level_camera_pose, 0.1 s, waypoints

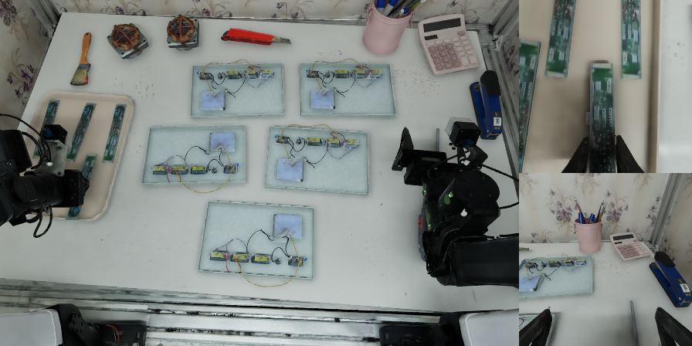R 309 590 345, 12 14 98, 99 -2 -12, 95. L -375 684 294, 5 88 47, 100 -5 -2, 23. Camera 718, -1 91 42, 100 1 0
R577647336512514598599498488095 L406671323505588547600495498023

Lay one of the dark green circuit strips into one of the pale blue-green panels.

L409661333502583556600500497013
